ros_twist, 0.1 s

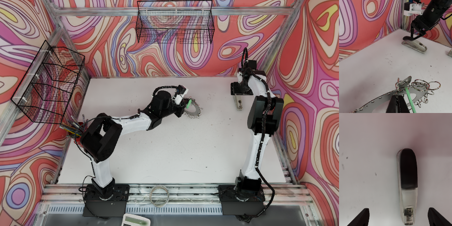R 526 -373 97, 39 -3 -92, -2 -100 2, 70. L 397 -65 186, 61 -73 -32, -77 -64 1, 2. Camera -184 -1 937, 56 2 -83, 1 -100 -2

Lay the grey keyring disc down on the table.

right_twist: {linear: {x: 0.000, y: 0.000, z: 0.000}, angular: {x: 0.00, y: 0.00, z: 0.00}}
right_gripper: {position: 0.070}
left_twist: {linear: {x: -0.085, y: 0.089, z: -0.119}, angular: {x: 0.13, y: 0.14, z: -0.01}}
left_gripper: {position: 0.000}
